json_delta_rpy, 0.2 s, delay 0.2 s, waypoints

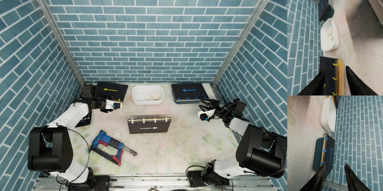R 375 -346 168, 78 57 -27, 26 9 96, 48. L 402 184 167, 47 -64 -61, -73 11 -68, 48. Camera -74 39 800, 64 -3 -77, -5 -100 1

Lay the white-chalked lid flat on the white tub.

{"right": {"position": {"x": -10.5, "y": 5.3, "z": -15.2}, "rotation": {"roll": 1.8, "pitch": 3.1, "yaw": 1.0}, "grip": 0.52}, "left": {"position": {"x": -94.6, "y": -95.7, "z": 30.0}, "rotation": {"roll": 12.0, "pitch": 27.4, "yaw": 12.9}}}
